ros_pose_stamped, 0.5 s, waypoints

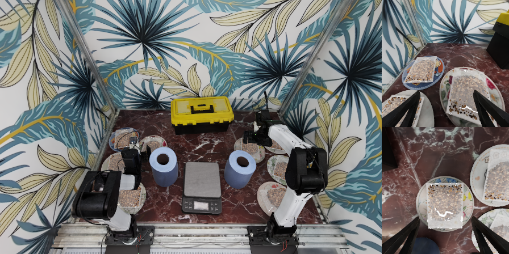R 429 -299 84, 31 -5 -95, -14 -99 0, 94. L 388 329 84, 91 18 -37, 17 -98 -5, 94. Camera -97 54 880, 62 -1 -78, 0 -100 1
right_pose: {position: {x: 0.4293, y: -0.2991, z: 0.0841}, orientation: {x: 0.985, y: -0.070, z: 0.158, w: 0.013}}
right_gripper: {position: 0.0938}
left_pose: {position: {x: 0.3881, y: 0.3291, z: 0.0844}, orientation: {x: -0.826, y: -0.057, z: -0.556, w: 0.068}}
left_gripper: {position: 0.0938}

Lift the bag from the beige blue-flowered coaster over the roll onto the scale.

right_pose: {position: {x: 0.4308, y: -0.2959, z: 0.0185}, orientation: {x: 0.985, y: -0.074, z: 0.158, w: 0.014}}
